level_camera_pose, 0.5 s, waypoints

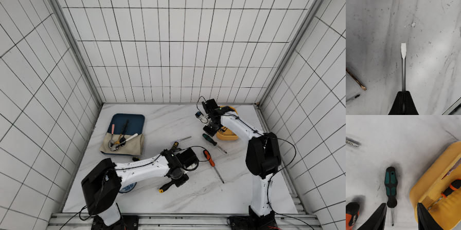R 221 792 561, 7 95 32, 68 -28 68, 43. L 31 818 301, 15 98 14, 55 4 -83, 4. Camera 891, 0 76 65, 100 0 0
R555698390507595532568472568043 L508704325515598514555504417004

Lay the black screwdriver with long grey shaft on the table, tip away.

R556713389511597520569478569044 L508705325514598513599487491000
